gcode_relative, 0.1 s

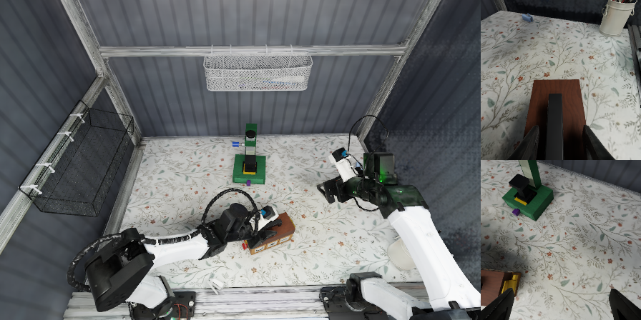R 296 -247 245, 64 30 -70, 42 -91 -1, 92. L 201 -48 123, 28 -84 -47, -95 -32 0, 42. Camera -122 54 880, 63 -1 -77, -2 -100 -1

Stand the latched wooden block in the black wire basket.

T2 G91 G1 X0.5 Y-1.9 Z-0.9 A-0.1 B0.2 C0.0 S42.4
